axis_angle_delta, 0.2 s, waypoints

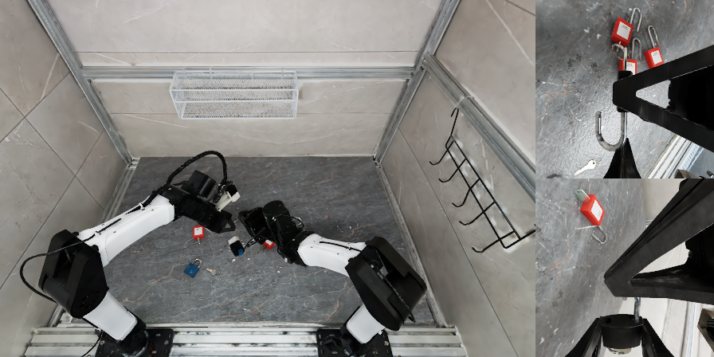R 327 11 155, 58 69 -43, 27 33 90, 32. L 292 50 156, 7 -57 -82, -56 -70 44, 0. Camera -120 -65 880, 65 0 -76, 0 -100 0

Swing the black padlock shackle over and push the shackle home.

right position: 0.0 0.0 0.0; gripper: 0.0
left position: 0.0 0.0 0.0; rotation: 0.37 0.91 0.21 0.1
